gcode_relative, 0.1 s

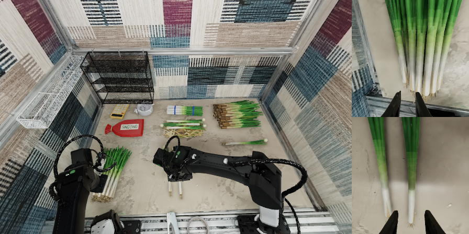R 194 35 69, 13 0 -99, 7 -100 1, 36. L 162 394 109, 19 25 -95, -12 -95 -28, 21. Camera -45 51 798, 63 -1 -78, -4 -100 -1

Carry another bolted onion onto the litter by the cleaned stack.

T1 G91 G1 X2.5 Y0.4 Z-9.3 A0.0 B0.0 C0.0 S36.1
T2 G91 G1 X0.0 Y0.0 Z0.0 A0.0 B0.0 C0.0 S21.8
